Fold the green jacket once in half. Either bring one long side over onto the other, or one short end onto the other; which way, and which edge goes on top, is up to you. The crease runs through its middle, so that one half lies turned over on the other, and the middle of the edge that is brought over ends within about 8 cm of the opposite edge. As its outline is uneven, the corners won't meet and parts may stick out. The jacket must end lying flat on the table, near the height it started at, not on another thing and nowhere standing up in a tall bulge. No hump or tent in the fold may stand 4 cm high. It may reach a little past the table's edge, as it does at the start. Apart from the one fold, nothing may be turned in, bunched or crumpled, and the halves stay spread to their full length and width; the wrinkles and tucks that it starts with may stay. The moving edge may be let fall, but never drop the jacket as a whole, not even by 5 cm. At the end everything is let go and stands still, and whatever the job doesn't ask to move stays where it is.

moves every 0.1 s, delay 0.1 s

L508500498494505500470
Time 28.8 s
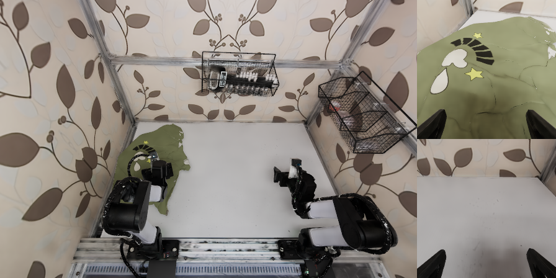C550 R598700375498532595600500502094 L437708380468551579594507534094

L517500496488510501470
L523497496484514501484
L528492499483517501500
L529494497481519502500
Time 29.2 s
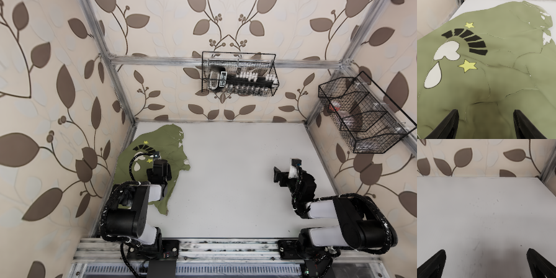C550 R598700375498532595600500502094 L441709378474560575596509526064

L530500492479519502500
L530503489478520502500
L529503488478520502500
L528502489479520502500
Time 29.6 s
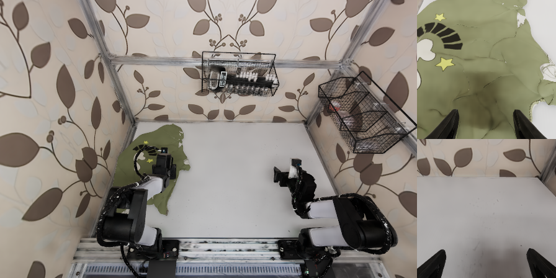C550 R598700375498532595600500502094 L449709378486574566599513506064

L529504489478520502500
L529509487477520502500
L528511486477519502500
L526510485478518502500
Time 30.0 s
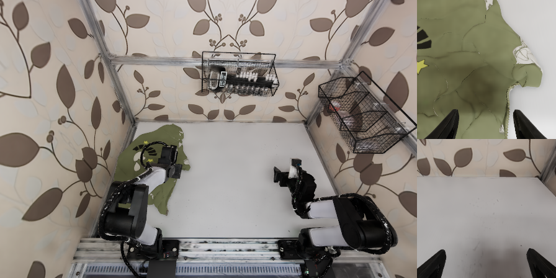C550 R598700375498532595600500502094 L458709376497585552598512486064

L523508487481516502500
L519506488484514502500
L512503490488510501500
L510502491490509501500
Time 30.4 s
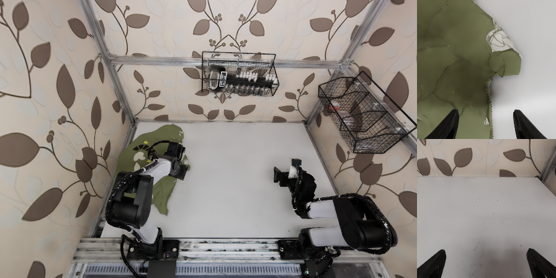C550 R598700375498532595600500502094 L464712374502593537595510471064

L509501493491508501500
L511501495491509501500
L512501495491509501500
L512501495491509501500
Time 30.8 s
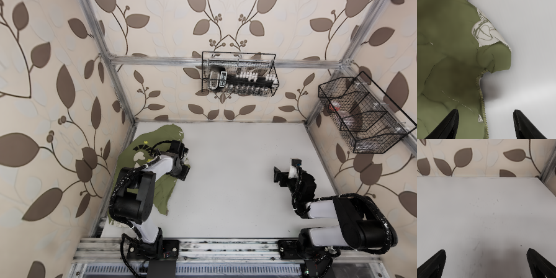C550 R598700375498532595600500502094 L466713373504596529593508464064

L510500494492508500500
L507500495494506500500
L504499495496504500500
L503498497497503500500
